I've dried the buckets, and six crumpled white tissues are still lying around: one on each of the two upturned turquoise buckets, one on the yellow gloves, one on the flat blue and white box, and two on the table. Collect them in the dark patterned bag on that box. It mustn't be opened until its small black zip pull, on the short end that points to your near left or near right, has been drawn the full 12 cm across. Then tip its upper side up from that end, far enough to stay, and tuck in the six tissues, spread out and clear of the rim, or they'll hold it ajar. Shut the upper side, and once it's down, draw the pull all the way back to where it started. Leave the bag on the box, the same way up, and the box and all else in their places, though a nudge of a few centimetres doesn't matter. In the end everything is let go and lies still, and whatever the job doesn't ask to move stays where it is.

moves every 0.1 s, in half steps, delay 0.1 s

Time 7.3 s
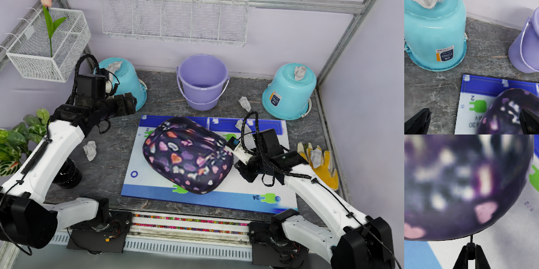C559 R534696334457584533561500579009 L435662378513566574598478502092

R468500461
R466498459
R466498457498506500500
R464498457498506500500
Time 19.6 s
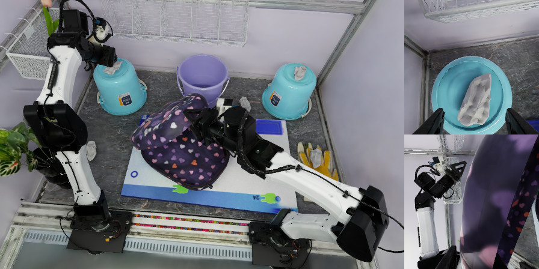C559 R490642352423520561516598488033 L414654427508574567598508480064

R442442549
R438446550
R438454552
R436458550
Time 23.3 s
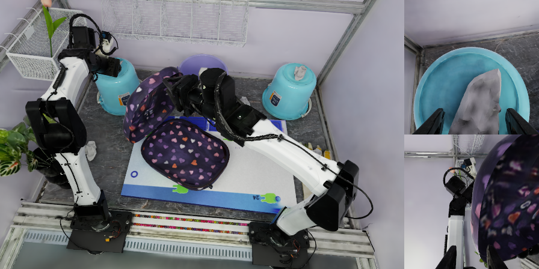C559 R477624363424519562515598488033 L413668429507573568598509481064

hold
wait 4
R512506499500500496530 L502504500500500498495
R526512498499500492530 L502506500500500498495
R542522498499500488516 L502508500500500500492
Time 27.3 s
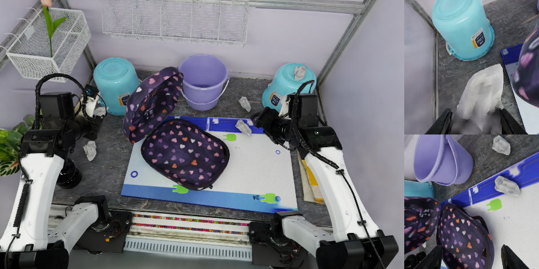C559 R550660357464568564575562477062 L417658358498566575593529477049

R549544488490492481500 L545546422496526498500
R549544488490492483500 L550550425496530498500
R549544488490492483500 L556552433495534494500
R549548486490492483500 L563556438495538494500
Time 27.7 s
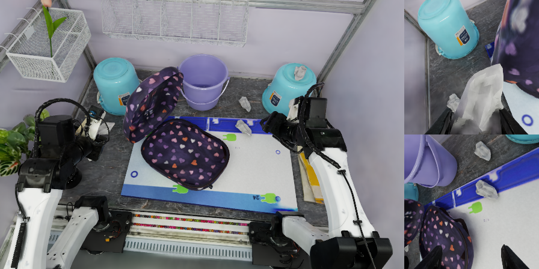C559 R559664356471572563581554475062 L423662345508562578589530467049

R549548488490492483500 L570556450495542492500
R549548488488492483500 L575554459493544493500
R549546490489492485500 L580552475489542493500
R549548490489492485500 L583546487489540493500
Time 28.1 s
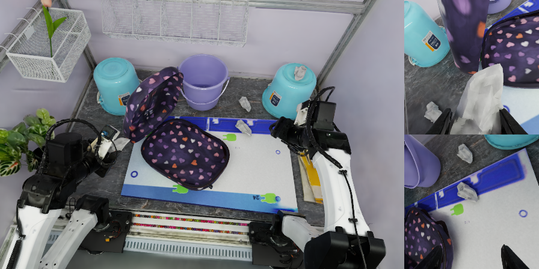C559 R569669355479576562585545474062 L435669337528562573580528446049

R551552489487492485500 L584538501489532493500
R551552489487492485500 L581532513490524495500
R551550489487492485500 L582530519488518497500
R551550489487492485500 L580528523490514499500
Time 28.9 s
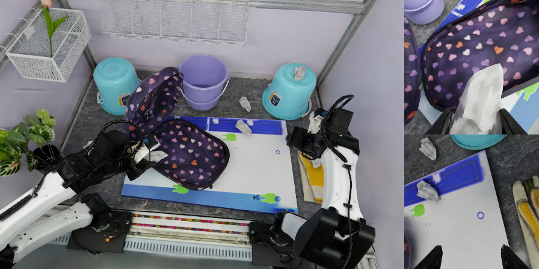C559 R586680352491583555592529472062 L463681335551571549555517418049

R558544495490492483500 L585516529500500496500
R558544495490492483500 L585510533499500494500
R560546495491492485500 L588502538501498492500
R562544495491492485500 L592496540503498492500
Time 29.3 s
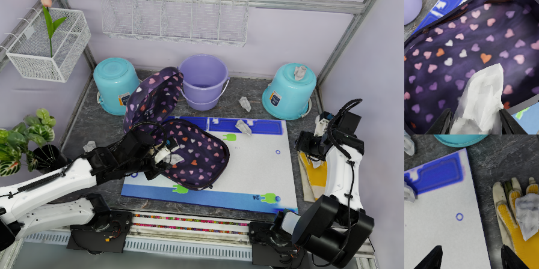C559 R595684351498585552594520472062 L476688337551575542550514414049

R562544495489492485500 L596490542505498490500
R560544495489492485500 L596496542503498490500
R540534496491492491500 L565494534503496492500
R538530497493492491500 L559496531503496492500
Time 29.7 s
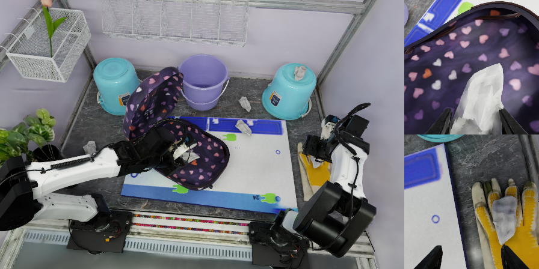C559 R604689349503588548596511473062 L489691341553575539548512413049

R536530497493494493500 L555496527501496492500
R538532497493494493500 L561500529501498494500
R528530496494496497500 L544502522
R522526496494496497500 L538500517
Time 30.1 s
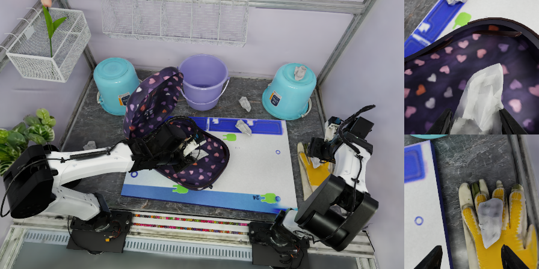C559 R610691349507588547597505475062 L497692344555574539548510413049

R520524496494496499500 L535498515502498496500
R520528496494496499500 L536498517
R518528494494498501500 L532502517500498496500
R516524497 L527502514
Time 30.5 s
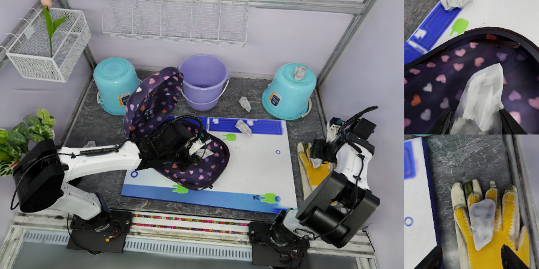C559 R613693349509588546597502476062 L501693345556574538547510413048

R514524497494498501500 L527502512
R514526495494498501500 L529502511
R514526495494498501500 L529502511498500498500
R510524495494498503500 L523502510
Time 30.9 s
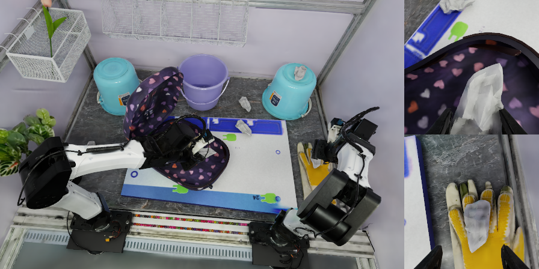C559 R615693349511588546597500477063 L504693346556573538547509412048

R506524495494498505500 L515500509
R502522496494498505500 L510502505
R502520496496500504500 L510502505
R502520496497500506500 L510502505
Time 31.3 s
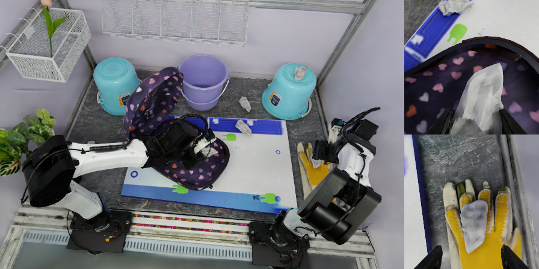C559 R616694349512588545597499477063 L505693347556573538547509412048

R502520496497500506500 L510502505
R500518496497500506500 L508502505
R496512498 L504500502
R494504503
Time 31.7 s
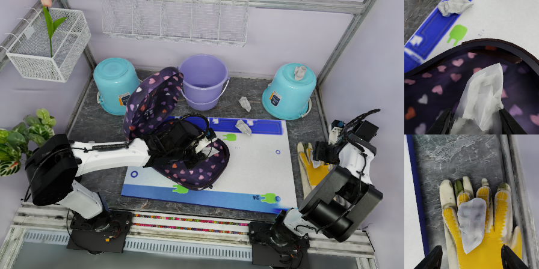C559 R616696348511589543597500476063 L506694347556573538547509412048

R496500502
hold
hold
hold
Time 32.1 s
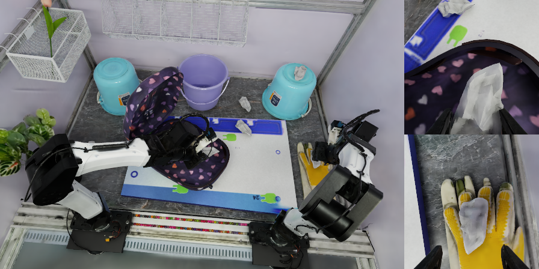C559 R616696348510589544597501477063 L506694348556573538548508413048

hold
hold
R503514506 L506516503
R505530512 L511530507
R505546516 L515546511
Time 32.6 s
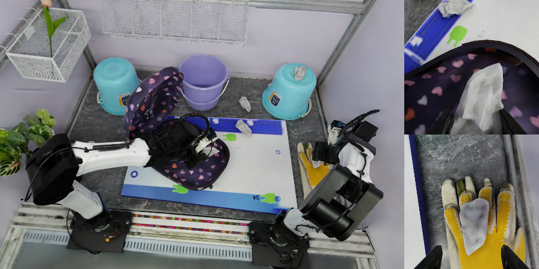C559 R616697348509589544597501477063 L507694348557573538548508413048

R506548518 L515550511
R508540517 L511546509
R506520518 L504534504
R506514518504500496500 L500532502
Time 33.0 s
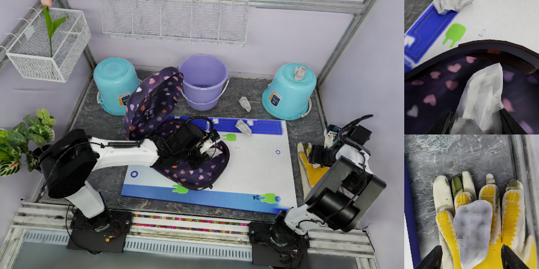C559 R617705349508590542597502477063 L510700350557573538548508413048

R503512516 L498532500
R503518512 L496538498
R499520508 L494540497
R501520508 L492538497
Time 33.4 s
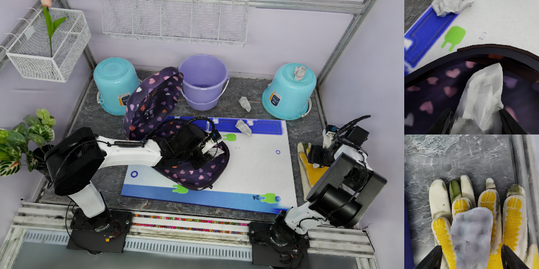C559 R617708351509590543598501478063 L512702351558572539548508413048

R501518510 L492538497
R501518510 L492538497
R499512508 L490534495
R499506506 L488528495
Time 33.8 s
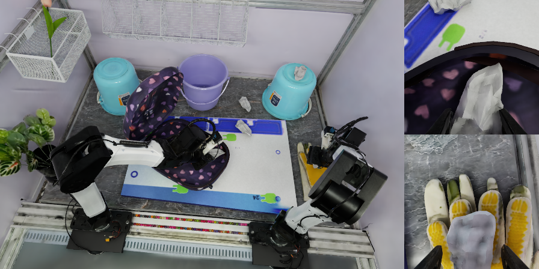C559 R617711352509590543598501478063 L513705352558572539548508413048

R500500504 L487522493
L487522493
L485522493
L485522493
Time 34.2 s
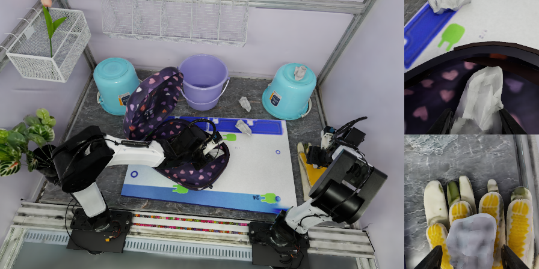C559 R618711352509589544598501478063 L513705352558572539548508413048

L487520493
L490516495
L494508499
L496502500
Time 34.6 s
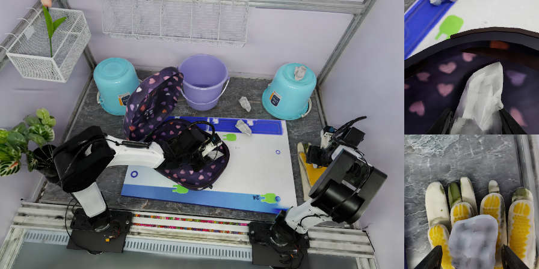C559 R617711352509589544597501478063 L511708351557573538548508413048

hold
hold
hold
R498502500500500500495 L500500498500500500514
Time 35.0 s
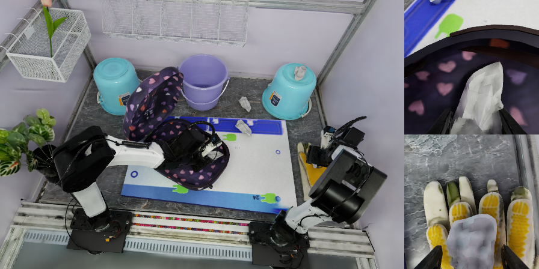C559 R617711352509590543597501477063 L511708351557573538548508413048

R498504500500500500495 L500500498500500500510
R500504500500500500492 L493478495500500500505
R500502500500500500492 L485454491
R502502502500500500492 L473438486500496498500
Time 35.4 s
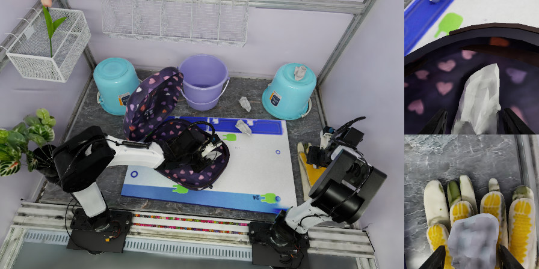C559 R617712352509590543597501477054 L511708350556574537548508413058

R502502500500500500492 L466422483501492494500
R500502500500500500492 L454428480501486490500
R500502500500500500492 L442450477497480492500
R500502500500500500492 L432470476495476494500
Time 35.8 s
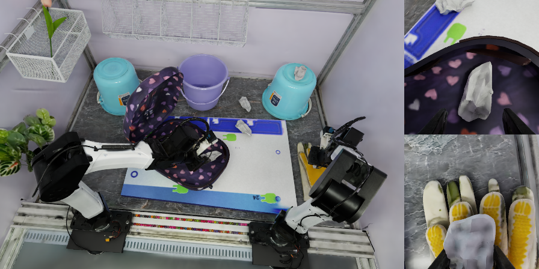C559 R617712352510590543597501477042 L506698348558571539549507413058

R500500500500500500492 L432476482495474494500
R494472501500500500492 L432476484495474492500
R488442501500500502495 L434476486497474492500
R488440501500500502495 L451480492499480494500
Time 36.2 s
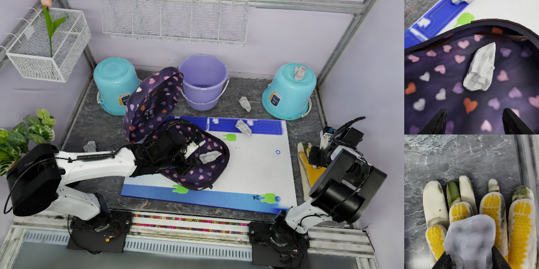C559 R617712352509590543597501477038 L496695343557571542557503418058

R469434509500496502506 L451484492499480494500
R447442511498494502500 L445486491499478494500
R425450511495492507500 L432486486499476494500
R418452509497494506500 L431480486499474492500
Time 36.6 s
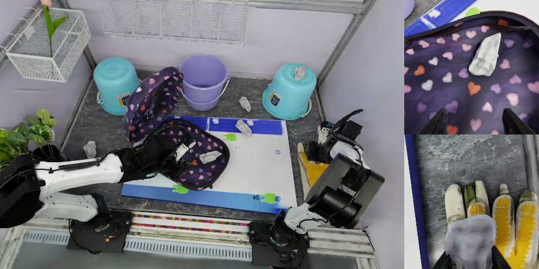C559 R611705354506591542598502481038 L489694340556570545562501422058

R422452509499498506500 L431480488499474492500
R422454507499498506500 L427486488499474494500
R422456509499498506500 L425490489499472494500
R423458511501498506500 L423492489498472496500
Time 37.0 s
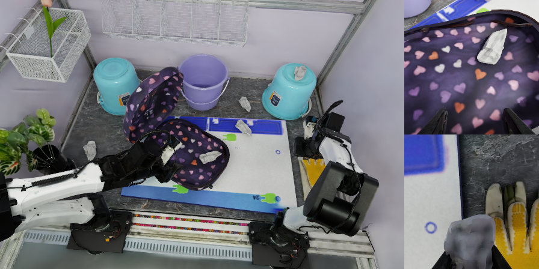C559 R597702356500592540599505487038 L480691337556566550568497427058

R423458511501498506500 L421494489498470496500
R425456513503498508500 L421498491498470496500
R425454513505500508500 L417504491498470498500
R425454515505500508500 L417506493498470500500
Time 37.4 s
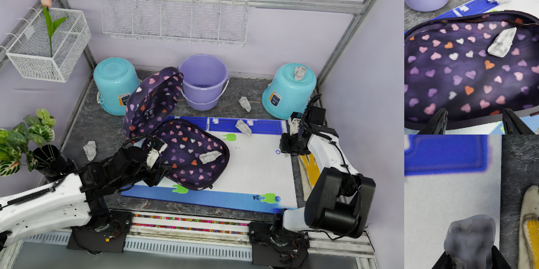C559 R583699358495592538599509492038 L470689334554564555575494434058

R423454513505498508500 L415508495498468500500
R423454515505498508500 L415510495498466500500
R423456515505498508500 L414516500496464502500
R423456515505500506500 L414518502494462505500
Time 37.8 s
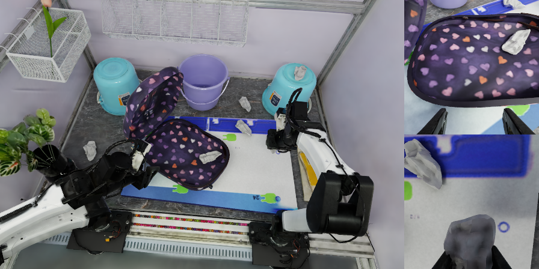C559 R569696360489592538599513497038 L460688332550561562582491443058

R425458515505500506500 L412518506495460507500
R425462515505500506500 L414516508495460507500
R425468515503500506500 L415516512493458509500
R425470515503500506500 L417514513493458511500
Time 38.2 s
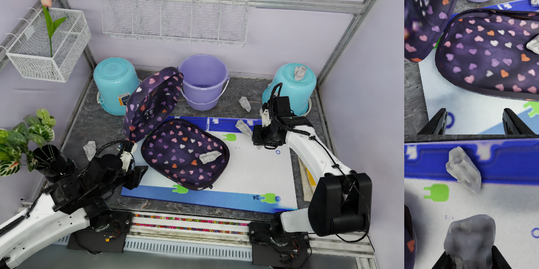C559 R554692361484591539599516502038 L449690333538564567590491458058

R423472517503500506500 L421510515491458511500
R423470517 L427502516491460511500
R423472517504502504500 L432496520489462511500
R423474519506502503500 L440490523489464511500
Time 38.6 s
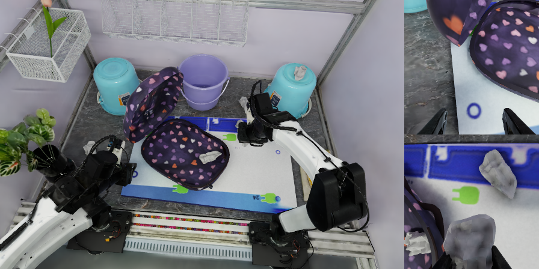C559 R540690363480591538598519506038 L437694336519570569598495479058

R423476519506502503500 L446488527487468511500
R422478523508502503500 L450486528487470511500
R418478527512502505500 L451486532487470509500
R418480527514502505500 L451486536489472507500
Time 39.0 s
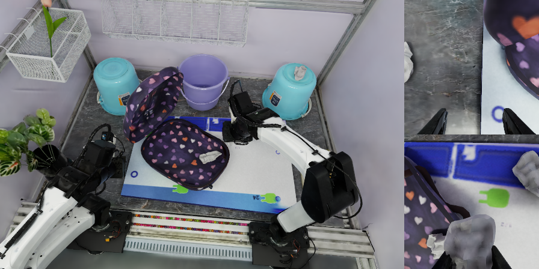C559 R527690363479591536598519509038 L428696339500578562600501499058

R418480529516502505500 L449484541490472505500
R416480531517504507500 L450484543490474505500
R415482534519504506500 L452484544490474505500
R415484534521504508500 L450484547490476505500
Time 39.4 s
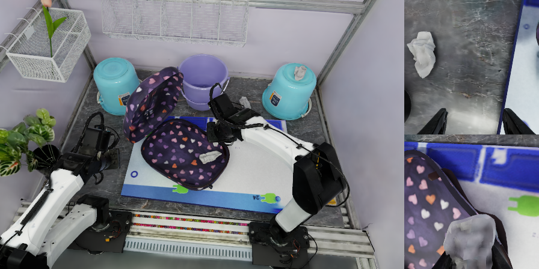C559 R513691364477589539597520512038 L419697344487585551599506516058

R413486536523504508500 L448484549490474505500
R413488536525504510500 L446484549490474505500
R413488540527506510500 L448486549490474505500
R411490540527506512500 L446488547490472505500
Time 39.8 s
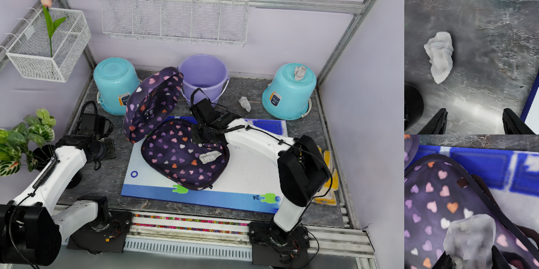C559 R500694365475587543597520515038 L411700350479590537595510529058

R413492542529506511500 L442486545490470505500
R417496543529508513500 L440488543493468507500
R441488539525508512500 L452486530497474506500
R458494544523508510500 L456486520497474508500
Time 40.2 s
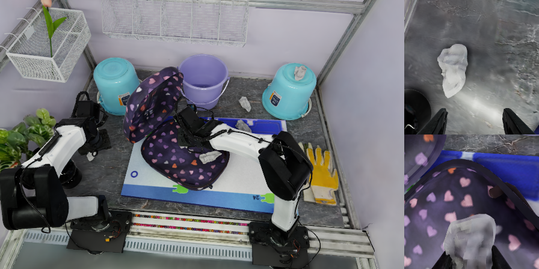C559 R488700367473582550596521517038 L404701356475593526591513540058

R470496545519508510500 L455486516499474508500
R474502544517506509500 L451486516497472508500
R481498534515504507500 L461486509499478508500
R485498529512504505500 L466486505499480506500
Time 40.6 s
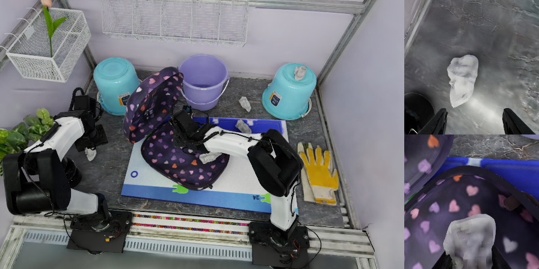C559 R484703370472579554596522517038 L399702359473594522587514548058

R489494529510504505500 L468484503499480506500
R490502527508504503500 L468484503499480506500
R492506525508504501500 L470486501499480506500
R492504525508502501500 L472486498499482506500
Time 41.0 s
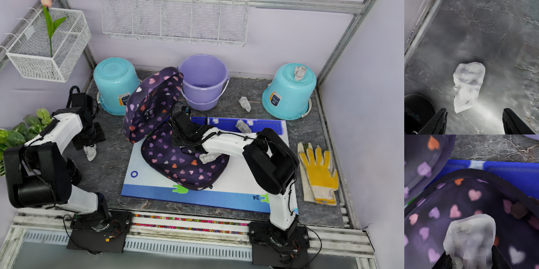C559 R482706372471578556596523517038 L396702361472594519583514553058

R494500525508502503500 L470486499499482508500
R494500525508504503500 L470486499499482508500
R496498520506502503500 L474486498499486508500
R498496518506502501500 L478484498499488508500
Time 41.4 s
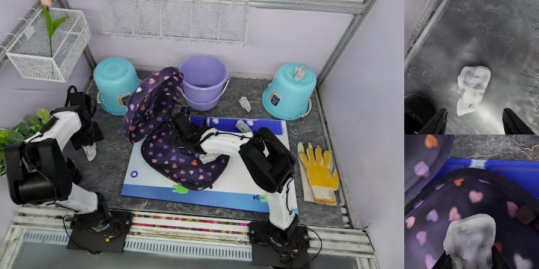C559 R481708373471577557596524517038 L394703361471594517581514557058

R499492516506502501500 L482482498499490508500
R499492516 L484482497499492508500
R499492514 L484484495499492506500
R501492514 L484486495499492506500
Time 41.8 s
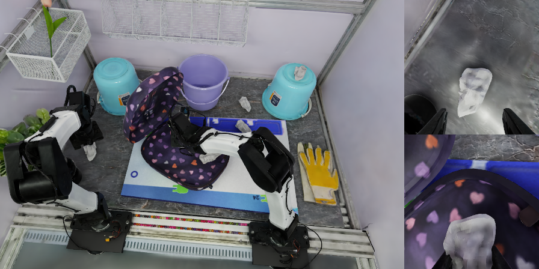C559 R481708373470577557596524517038 L393702361470594517580515559058

R501494514 L486488497499494506500
R501496512 L492492497498496504500
R501496508 L496496496
R498494504
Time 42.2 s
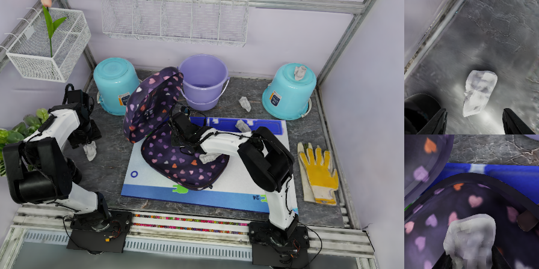C559 R481708374471576558596524517038 L391701361467593516578517561058

R496492504
R496492502
R496492502
R498494500
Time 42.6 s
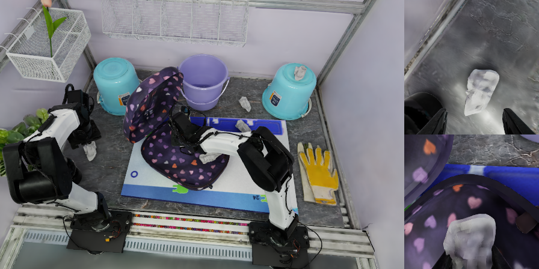C559 R481708375471576559596523517038 L391701360467593515577518561058

R498496500
hold
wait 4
R500498498500500500520
R500498498500500500520
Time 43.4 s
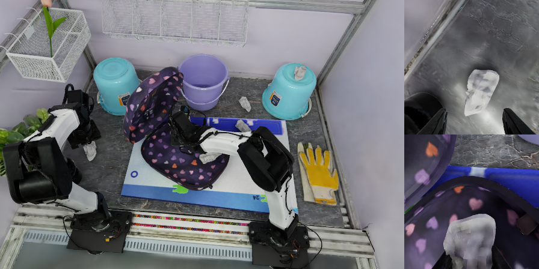C559 R481707375471575559596524517042 L391700360467593515577518561058

R505470488500500500512
R512442479
R533422485501492492500
R550404494505484488500
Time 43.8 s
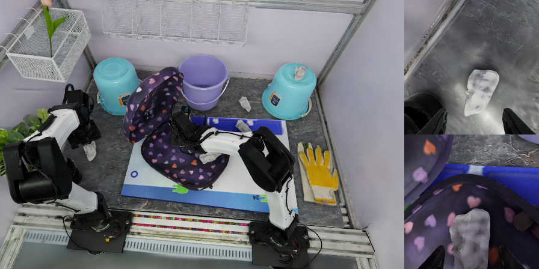C559 R482706374472576558596522517057 L391700360467593515577518561058

R567416508505480484500
R582446517502478482500
R588480516494480480500
R585498509488478481500
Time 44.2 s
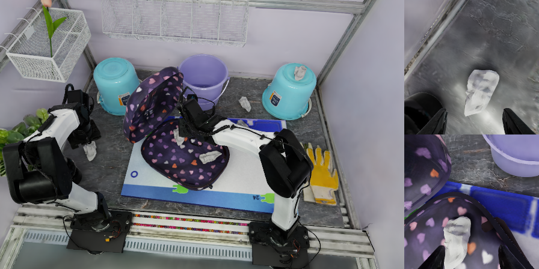C559 R492693378473575560596516523057 L391700361467593515577518561058

R582508499485476485500
R582508495483476487500
R582506491483474491500
R581508485481472492500
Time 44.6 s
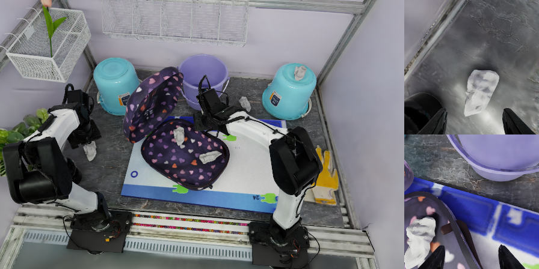C559 R506693384476580555595509528057 L391700361467593515577518561058

R578512479483470493500
R578514475483470493500
R576512473485468493500
R574510471487468493500
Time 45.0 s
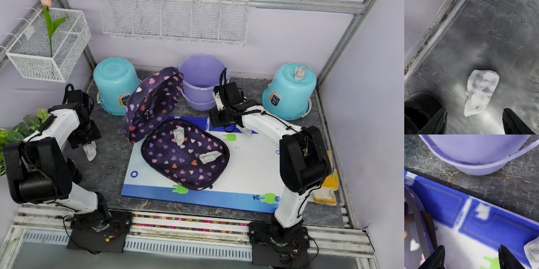C559 R521695387475584549593507535057 L391700361467593515577518561058

R574510469487468493500
R573510467489468493500
R545508466490472497500
R539506464492474497500
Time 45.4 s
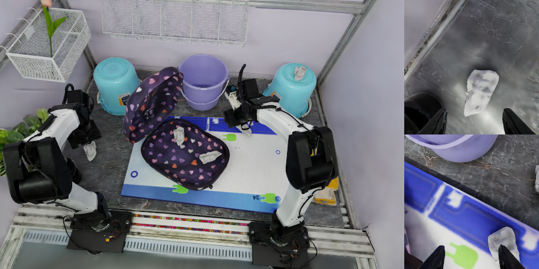C559 R535696388476586544590503544057 L391700361467593515577517561058

R533506465492476497500
R535504467492476499500
R525504468492482501500
R521502470494484501500
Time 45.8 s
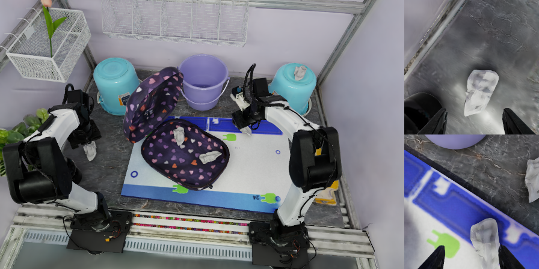C559 R543697387476588541586500551057 L391700361467593515577517561058

R513500469494486503500
R511500469492486503500
R511500471492488503500
R511500471492490503500
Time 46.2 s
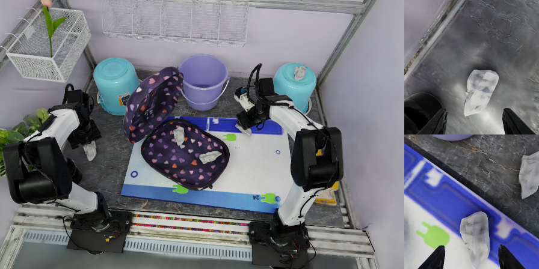C559 R547697387476589539583498555057 L391700361467593515577517561058

R508498473494490505500
R508496475494490505500
R506496475495490507500
R500496476495492507500
